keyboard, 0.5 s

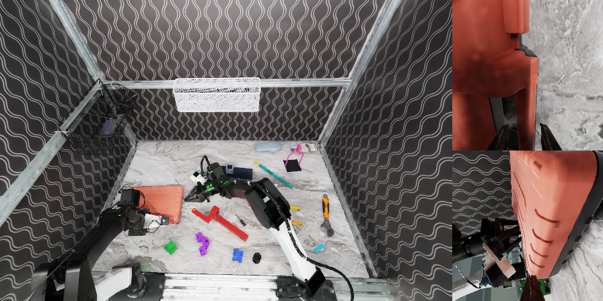R -195 796 406, -92 24 -31, 23 97 7, 0. L -362 825 308, -1 97 26, 3 26 -97, 33. Camera 870, -2 75 66, 100 3 0

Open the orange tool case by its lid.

L> x16
